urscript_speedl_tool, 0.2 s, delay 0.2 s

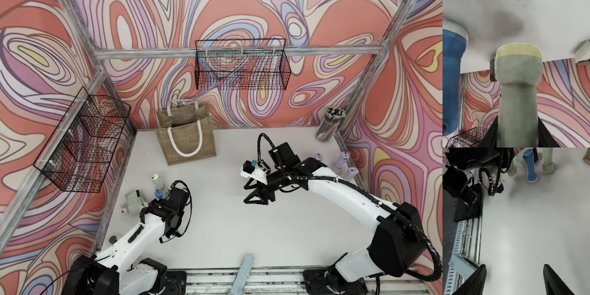R 77 683 337, -78 61 -10, 11 30 95, 63. L -301 770 316, -72 56 42, -51 -1 -86, 36. Camera 882, -2 78 63, 100 2 0

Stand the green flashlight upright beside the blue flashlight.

speedl(in_tool([0.000, 0.000, 0.000, 0.00, 0.00, 0.00]), a=5) # right
rq_move(85) # right
speedl(in_tool([0.028, 0.001, 0.020, -0.03, 0.02, 0.02]), a=5) # left
rq_move(255) # left
